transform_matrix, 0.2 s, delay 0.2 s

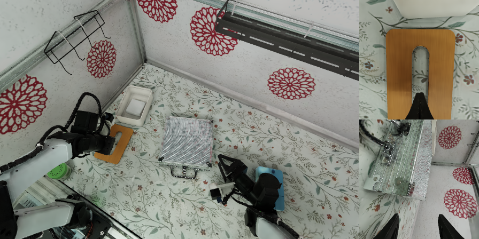R 404 -35 79, 39 88 -26, 13 23 96, 52. L 264 395 46, 37 9 -92, 21 -98 -1, 0. Camera 154 -3 764, 42 24 -87, 49 -87 -1
right matrix: -0.911 0.125 0.393 0.404 0.412 0.231 0.881 -0.035 0.020 0.965 -0.262 0.079; gripper: 0.052
left matrix: 0.904 0.210 0.373 0.264 0.191 -0.978 0.087 0.395 0.383 -0.007 -0.924 0.046; gripper: 0.000

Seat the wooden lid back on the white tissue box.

right matrix: -0.801 0.462 0.381 0.404 0.515 0.206 0.832 -0.032 0.306 0.863 -0.403 0.092; gripper: 0.032
left matrix: 0.902 0.209 0.376 0.276 0.189 -0.978 0.090 0.398 0.387 -0.010 -0.922 0.016
